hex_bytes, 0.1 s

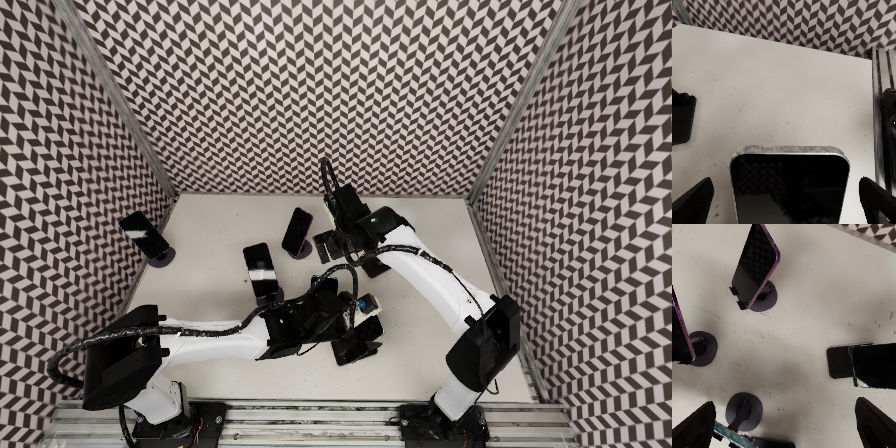R 15 633 452, -22 84 49, 91 -1 42, 98. L 85 719 276, 82 51 26, 31 0 -95, 98. Camera 869, 1 78 63, 100 -1 0

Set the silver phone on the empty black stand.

8008008008008008000007FB80279A80080080001E
